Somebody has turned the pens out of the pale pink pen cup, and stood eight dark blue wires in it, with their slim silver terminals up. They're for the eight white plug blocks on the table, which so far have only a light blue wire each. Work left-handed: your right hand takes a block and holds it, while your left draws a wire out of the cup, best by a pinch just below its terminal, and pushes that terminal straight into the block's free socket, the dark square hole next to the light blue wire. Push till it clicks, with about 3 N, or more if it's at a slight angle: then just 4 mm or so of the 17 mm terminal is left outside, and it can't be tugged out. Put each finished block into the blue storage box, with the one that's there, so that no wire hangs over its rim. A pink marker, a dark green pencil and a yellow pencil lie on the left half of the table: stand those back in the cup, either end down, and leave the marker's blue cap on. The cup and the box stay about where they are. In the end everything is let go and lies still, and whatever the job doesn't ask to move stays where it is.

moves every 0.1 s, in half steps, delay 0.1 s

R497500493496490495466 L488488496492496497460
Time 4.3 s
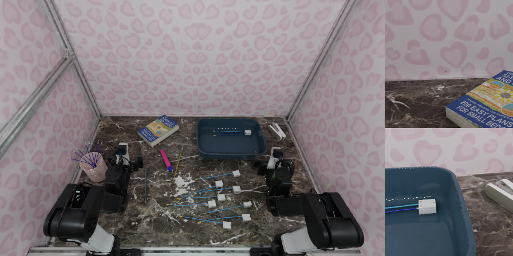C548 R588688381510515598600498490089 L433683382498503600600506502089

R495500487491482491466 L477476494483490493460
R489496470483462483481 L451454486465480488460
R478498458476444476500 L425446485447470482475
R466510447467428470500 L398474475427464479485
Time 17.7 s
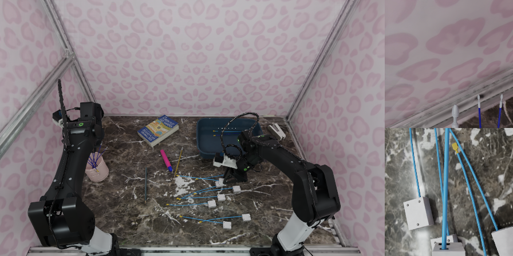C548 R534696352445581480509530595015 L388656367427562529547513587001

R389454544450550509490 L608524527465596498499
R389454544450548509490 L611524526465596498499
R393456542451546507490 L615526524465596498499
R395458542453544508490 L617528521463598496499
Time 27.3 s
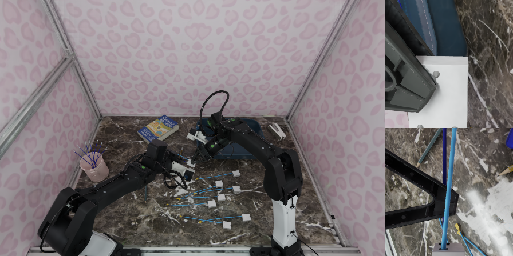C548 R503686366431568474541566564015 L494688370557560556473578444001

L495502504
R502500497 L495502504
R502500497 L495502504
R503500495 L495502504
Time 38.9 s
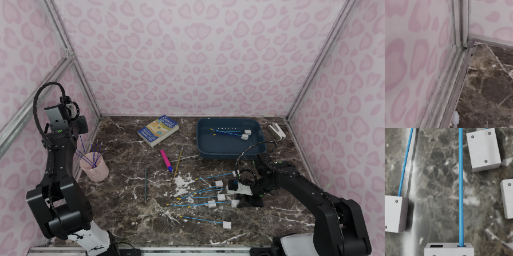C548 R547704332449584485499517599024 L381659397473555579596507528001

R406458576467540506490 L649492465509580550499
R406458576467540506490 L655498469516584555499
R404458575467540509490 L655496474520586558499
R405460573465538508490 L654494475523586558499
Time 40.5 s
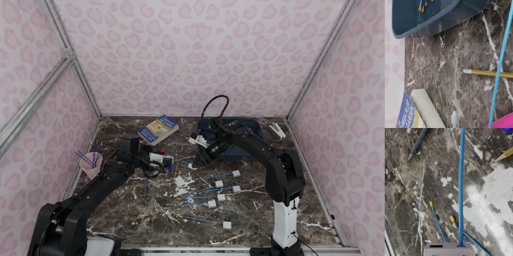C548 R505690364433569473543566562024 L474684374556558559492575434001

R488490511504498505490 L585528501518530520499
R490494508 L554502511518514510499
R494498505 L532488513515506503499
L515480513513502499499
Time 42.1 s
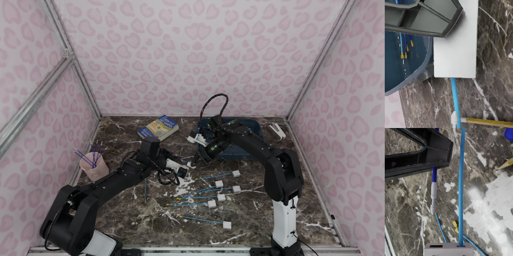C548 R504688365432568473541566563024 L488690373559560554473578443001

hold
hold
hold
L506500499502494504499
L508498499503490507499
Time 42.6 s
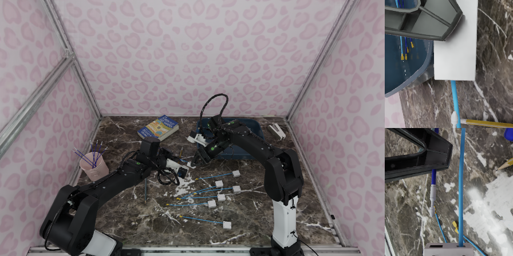C548 R504688365432568473541566563024 L489690373560560553473578443001

L511498498503490507499
L504496501502488504499
L498494503500488503499
L495494504502488501499
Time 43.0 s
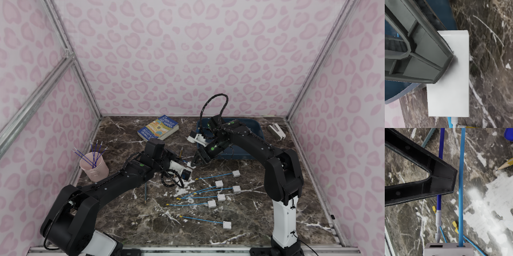C548 R504688365432568473541566563024 L492690371558561554471577444001

L495494504502490501499
L495494504500492500499
L493494503501492498499
L493492503501494498499
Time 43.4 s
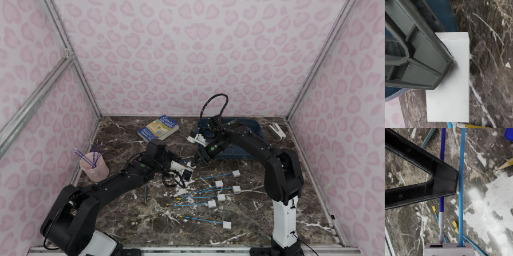C548 R504688365432568473541566563024 L492690371557561555471577443001

L495492504501494498499
L493494503501494498499
L493494503501494498499
L496494502
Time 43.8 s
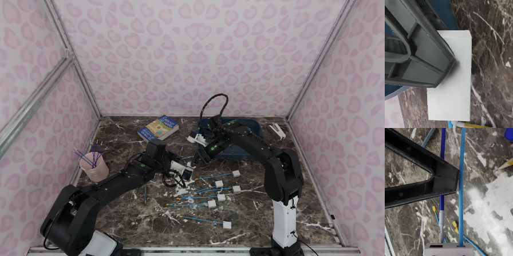C548 R504688365432568473541566563024 L492690372556562555472577443001

L497494500
hold
hold
hold
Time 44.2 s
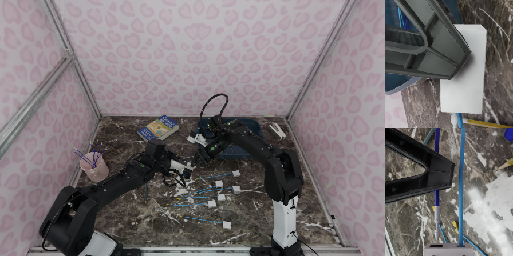C548 R504688365432568473541566563024 L491689372555561557474578443001

L500504497
L500504497
L500504497
L500504497
L500504497
L498504499
L498504499
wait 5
L502500497
L505502493
L506500492
L507498493
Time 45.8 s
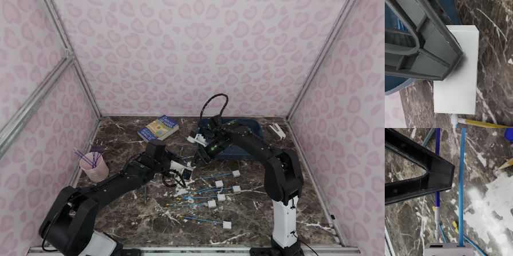C548 R504688365432568473541566563024 L491690371555561557473577443001

L511496495
L511496495
R495498504503500502490 L517496490500502497499
R491494509507500505490 L525494486499506494499
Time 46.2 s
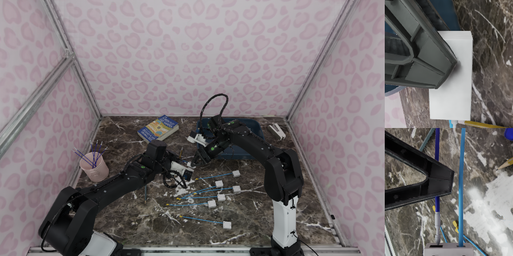C548 R504689365432568473541566562024 L492690371555561557473577443001

R480488518513500509490 L538490473497514491499
R471482528520498514490 L552488463496522488499
R471482528520498514490 L552488463496522488499
R471482528520498514490 L550488464496522488499
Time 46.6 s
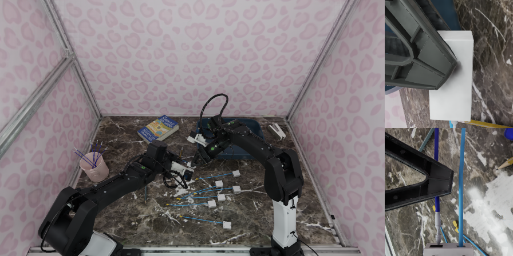C548 R504689365432568473541566562024 L492690371554561558473578443001

R485490514510500507490 L533492477497512493499
R499498502502500501490 L517496490498504496499
R499500502 L509496497500502497499
R500500500500500500490 L502498501500500497499
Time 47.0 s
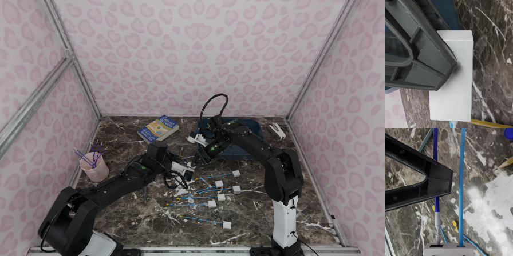C548 R504689365432568473541566562024 L492690371553561558473578443001

hold
L500498503498498499499
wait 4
L497496505498502496499
L494496508498508496499
L498496506498508496499
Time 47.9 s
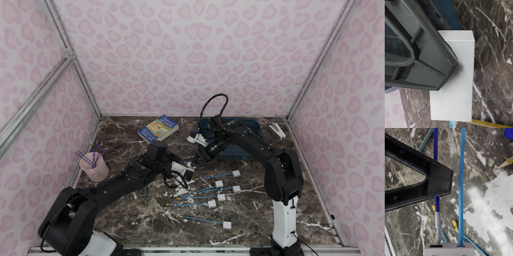C548 R504689365432568473541566562024 L492690371554561558474578443001

L502496504500508497499
L507496500500506500499
L509496501
L506496502
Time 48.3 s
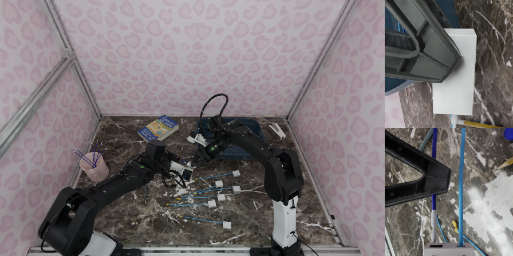C548 R504689365432568473541566562024 L491690371556561556474577442001

L506496502
L505496503
L505496503
L504498505
L503498502
L502504501
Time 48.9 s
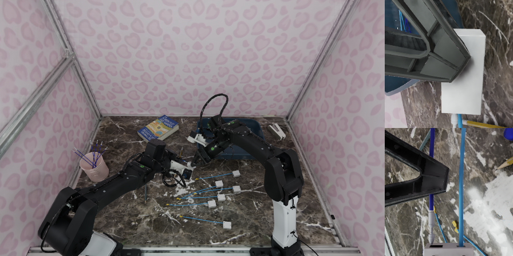C548 R504689365432568473541566562024 L492689371556560557474578443001

L503506500
L501506498
hold
hold
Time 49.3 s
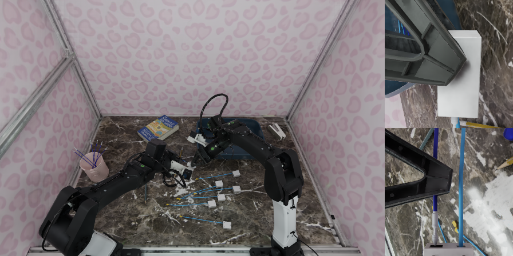C548 R504689365432568473541566562024 L492689371556561556473577443001

hold
L502500501
hold
L503500500
L506500499
L508500499
L511500495
R495496504503500502490 L516498491500502497499
R490494508507500505490 L520496489500504497499
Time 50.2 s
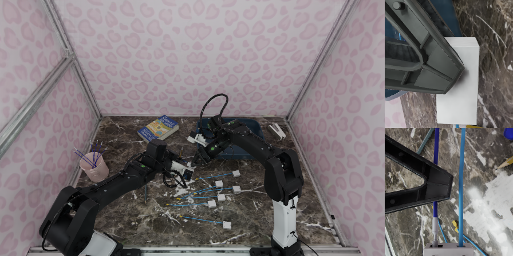C548 R504689365432568473541566562024 L493689371557561556472578443001

R479488520513500509490 L530494477497510493499
R471480528520498514490 L542492468496516492499
R471480528520498514490 L538494470494516491499
R474482526517498514490 L530496475494514491499
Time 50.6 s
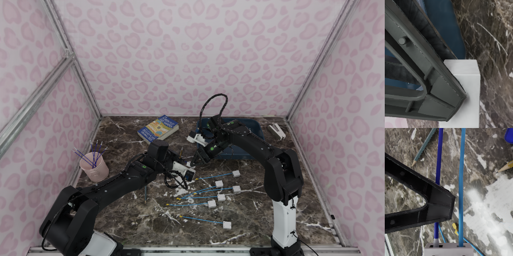C548 R503688365432568473541566563024 L495689370558560555472578444001

R489490512508500506490 L515498489496504495499
R503500500500502500490 L499502502498496499499
R504500498 L491504506499492502499
R504500498498500499490 L482504512499490502499
R504500498 L482506512499490502499
R504500498 L482506512499490502499
R504500498 L486506510499490502499
R504500498 L486506510499490502499
L486506510499490502499
L486506510499490502499
L486506510499490502499
L487506508499492502499
L488504506499492502499
L490504508500494503499
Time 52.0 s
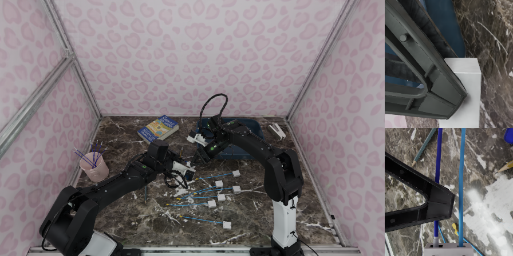C548 R503688365432568473541566563024 L494689370557561555473578443001

L490504508500494503499
L491504506
L491504506
L491504506
L492504504
R502500497 L492504504
R502500497 L492504504
R502500497 L493504503
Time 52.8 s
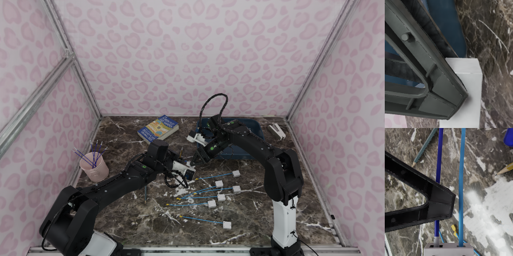C548 R503688366431568474540565564024 L494689371557560556473578443001

R503502495 L493506503
R503502495 L494506501
R502502494 L494506501
R502502494 L494506501500498503514
R503502495 L494506501500498503507
R502502497 L496504499
R496500509505502503490 L521498483496512495500
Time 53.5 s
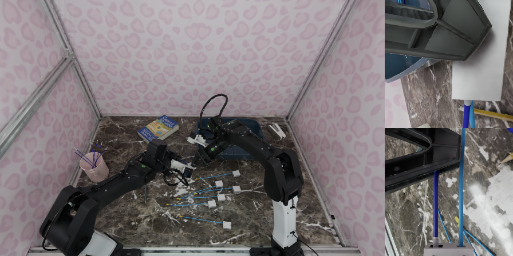C548 R504689363433568471542567561024 L489690374549562562475578442007

R492498514508502506490 L532496476496518492500
R492498514509502504490 L530494477496516492500
R492498511507502505490 L525494481497514493500
R494496508505502503490 L515486479499512494500
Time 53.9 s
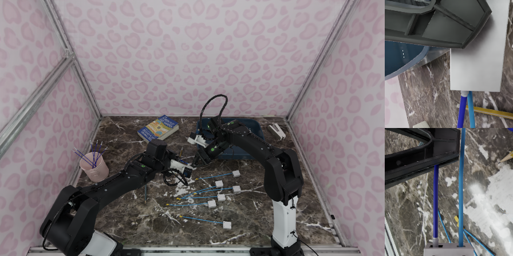C548 R504689364433568471542567562024 L490690373550562560474577442005

R498496506 L500478476499508494500
R519494515510498500490 L465466473498496489515
R538492526517496497490 L436454470497486483515
R580490556533490494490 L401454482492466470508
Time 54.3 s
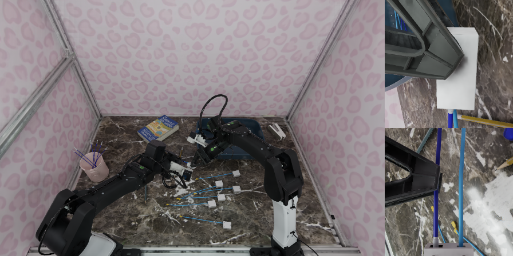C548 R504689365432568473541566563024 L489688369554562558475577441016

R618486580548484490490 L379460496486452456500
R641482596558480487490 L366472504479440446500
R648488596563474483490 L362476509477434438500
R645496589563470480490 L364472513479430432500
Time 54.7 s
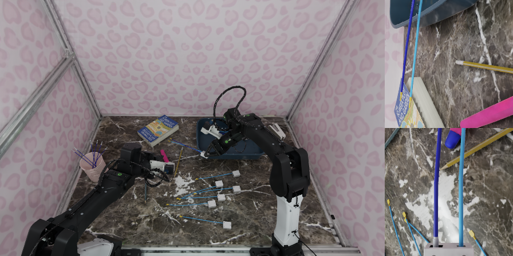C548 R521686380433573489540549577024 L468683369547556568506575434020

R643506585559468478490 L363468514480430430500
R643514585558468477490 L362466516483430430500
R644516588556468478490 L361466518484430428500
R642514589556468478490 L362472516484430428500
